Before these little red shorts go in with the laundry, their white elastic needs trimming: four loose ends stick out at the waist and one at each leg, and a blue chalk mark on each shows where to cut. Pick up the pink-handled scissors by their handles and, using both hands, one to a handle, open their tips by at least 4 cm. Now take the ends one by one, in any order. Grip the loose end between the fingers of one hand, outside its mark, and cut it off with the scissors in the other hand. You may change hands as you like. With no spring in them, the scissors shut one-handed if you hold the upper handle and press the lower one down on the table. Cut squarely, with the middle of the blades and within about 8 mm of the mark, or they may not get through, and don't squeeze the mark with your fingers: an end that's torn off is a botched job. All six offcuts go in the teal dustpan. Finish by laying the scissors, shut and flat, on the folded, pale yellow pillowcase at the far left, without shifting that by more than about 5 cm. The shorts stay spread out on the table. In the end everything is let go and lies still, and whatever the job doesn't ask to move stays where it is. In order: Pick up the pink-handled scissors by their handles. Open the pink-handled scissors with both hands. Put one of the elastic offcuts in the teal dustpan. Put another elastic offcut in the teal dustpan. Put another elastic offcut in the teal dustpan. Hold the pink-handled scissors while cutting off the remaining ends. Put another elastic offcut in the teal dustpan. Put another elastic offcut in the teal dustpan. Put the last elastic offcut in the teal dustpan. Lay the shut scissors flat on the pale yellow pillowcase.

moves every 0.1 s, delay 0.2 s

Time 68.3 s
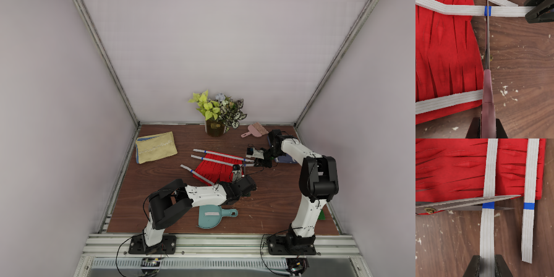C550 R568708374456589504517503599012 L548708342540573556591460488009

L503503501508495497492
L503503502508496497492
L503504502509496497492
L502502502507497498492
L501500502504497498492
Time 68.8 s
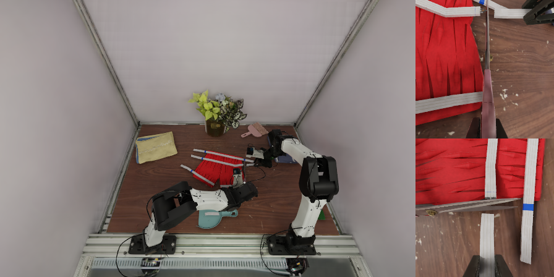C550 R568708374455589505517503599012 L549710342538567564591459488009

L501497503502498499492
L500497503
L501497503
L501498502
L501498502
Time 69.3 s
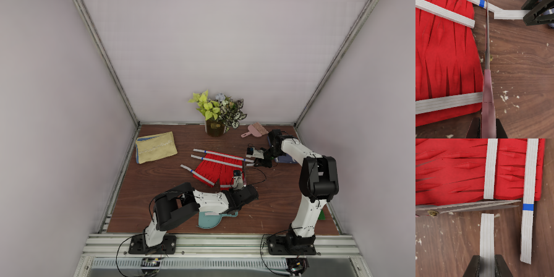C550 R568708374455589505517503599012 L549710341538565566591460488009

L501498502
L501498501
L501498501
L501498501
L502498501
L502498500
L502498500
L501498501
L501498501
L502498500
L502498500
hold
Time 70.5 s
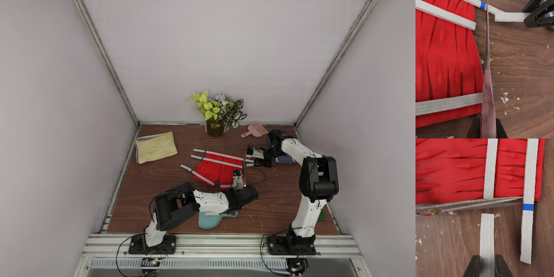C550 R568708374455589505517503599012 L549710342537564567591459489009

hold
hold
hold
L496487501496502500492
L492473503493504501492
L492471501492504501492
